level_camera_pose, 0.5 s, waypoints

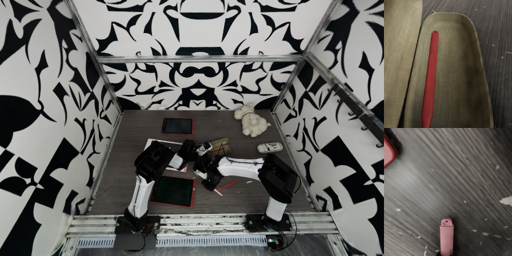R 113 874 301, 0 100 0, 64 0 77, 8. L 112 874 478, 83 47 31, 36 -3 -93, 54. Camera 887, 1 78 62, 100 -1 0
R528718325500600500564500577008 L528718370583547531536497407054

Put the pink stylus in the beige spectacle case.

R538696331497600502599503516000 L528718370583547531536497407014
